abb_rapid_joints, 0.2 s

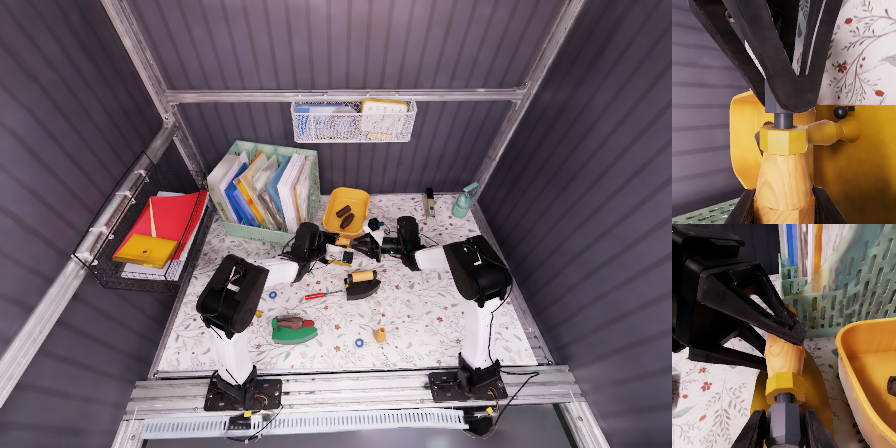R joints 17 119 61 35 -54 -17, 424 -31 102, 27 93 -23, 95 -29 -7, 21. L joints -26 108 57 23 13 86, 441 40 103, 66 -58 -47, -49 14 -86, 32. Camera -118 57 883, 63 -2 -78, -4 -100 0
T_ROB_R: MoveAbsJ [17.4,119.5,60.6,34.9,-54.2,-16.6], vmax, fine, tool0;
T_ROB_R: g_MoveTo 21.2;
T_ROB_L: MoveAbsJ [-26.3,108.4,57.2,22.5,12.8,85.6], vmax, fine, tool0;
T_ROB_L: g_MoveTo 31.9;

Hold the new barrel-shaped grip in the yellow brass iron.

T_ROB_R: MoveAbsJ [15.8,121.9,64.9,29.7,-61.5,2.9], vmax, fine, tool0;
T_ROB_R: g_MoveTo 9.4;
T_ROB_L: g_MoveTo 21.1;
